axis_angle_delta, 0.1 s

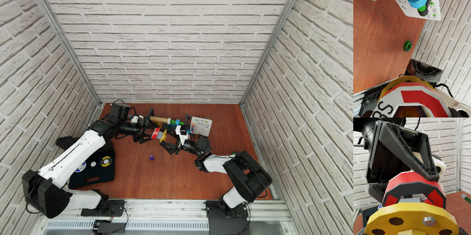R 265 2 260, 28 94 18, 96 -26 -11, 76. L 282 52 281, 20 -83 -52, 38 -42 82, 66. Camera -112 -58 881, 63 0 -78, 1 -100 0

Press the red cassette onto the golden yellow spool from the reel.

right position: -0.1 0.1 0.2; gripper: 6.9
left position: -0.2 -0.9 -0.4; rotation: -0.64 0.74 -0.22 0.6; gripper: 5.9
